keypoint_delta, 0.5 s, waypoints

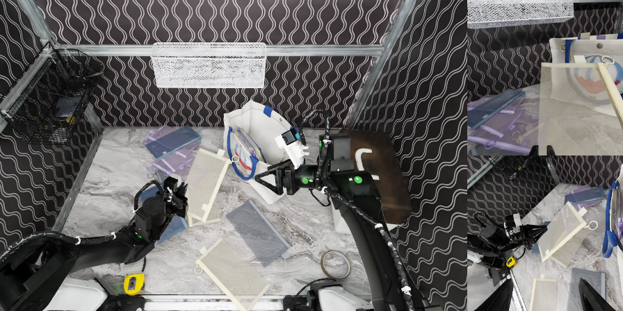R 88 563 394, -83 43 36, 55 47 69, 69. L -161 734 462, 33 21 92, 93 10 -36, 10. Camera 885, 0 78 63, 100 0 0

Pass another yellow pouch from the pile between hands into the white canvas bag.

R502501469492468476476496479 L505466451556429465580427468
